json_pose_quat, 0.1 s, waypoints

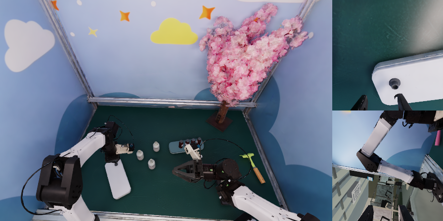R 172 -41 280, 0 99 12, 13 11 -98, 32. L 326 275 69, 5 2 -100, -96 -27 -5, 39. Camera -56 -1 860, 68 0 -73, -1 -100 0
{"right": {"position": [0.172, -0.041, 0.280], "rotation": [0.745, -0.664, -0.046, -0.050], "gripper": 0.032}, "left": {"position": [0.326, 0.275, 0.069], "rotation": [0.022, -0.796, 0.605, -0.012], "gripper": 0.039}}

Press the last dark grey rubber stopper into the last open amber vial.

{"right": {"rotation": [0.745, -0.663, -0.043, -0.052]}, "left": {"position": [0.312, 0.275, 0.062], "rotation": [0.000, -0.793, 0.609, 0.005]}}
